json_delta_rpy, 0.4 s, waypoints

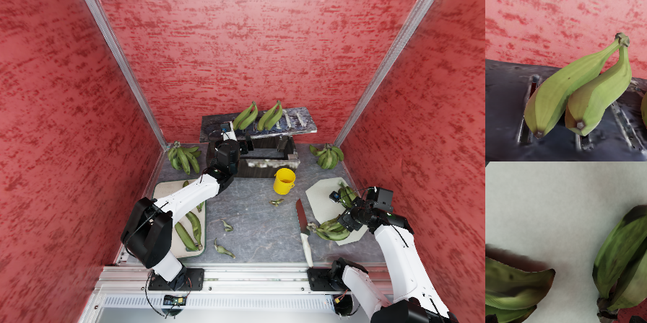R 225 -388 125, 47 -15 -87, 60 -67 44, 75. L 479 81 324, 99 -10 -5, -9 -96 28, 90. Camera -51 59 797, 63 -1 -77, 0 -100 1

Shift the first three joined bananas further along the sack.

{"right": {"position": {"x": -52.7, "y": 38.9, "z": 7.2}, "rotation": {"roll": 3.4, "pitch": 14.1, "yaw": 18.7}, "grip": 0.69}, "left": {"position": {"x": -2.4, "y": 4.7, "z": 33.5}, "rotation": {"roll": -1.9, "pitch": -4.6, "yaw": 1.2}, "grip": 1.00}}
